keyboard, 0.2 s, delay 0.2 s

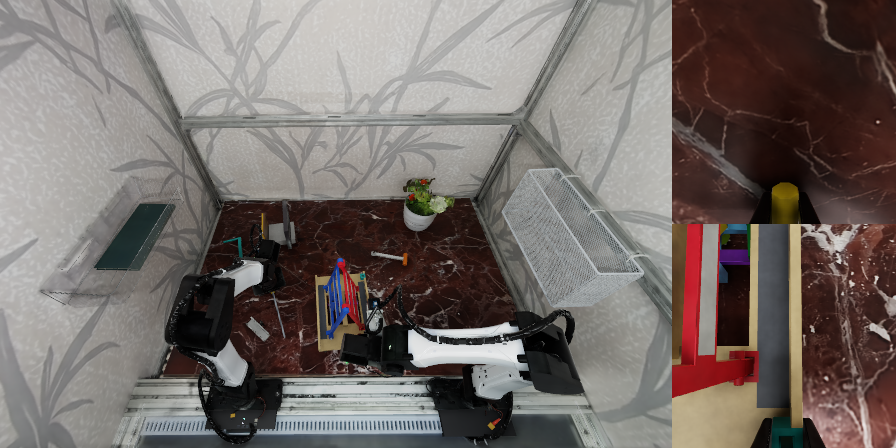R 93 794 241, -4 87 49, 100 0 9, 16. L -239 874 444, -11 96 27, 93 0 37, 13. Camera 888, -1 77 64, 100 1 0

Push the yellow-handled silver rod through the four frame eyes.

R> z15 L> d17 r37 w28 i3 l7 x13
